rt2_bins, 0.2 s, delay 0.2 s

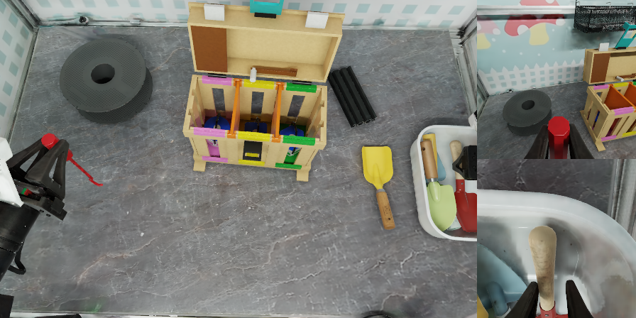R 366 -482 31, 24 -1 -97, 1 -100 1, 30. L 286 274 286, 96 -25 -13, -25 -97 0, 18. Camera 122 1 729, 33 2 -94, 3 -100 -1

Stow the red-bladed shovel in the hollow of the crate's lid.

0 128 129 127 128 128 128 169 128 128 128 128 128 128 255
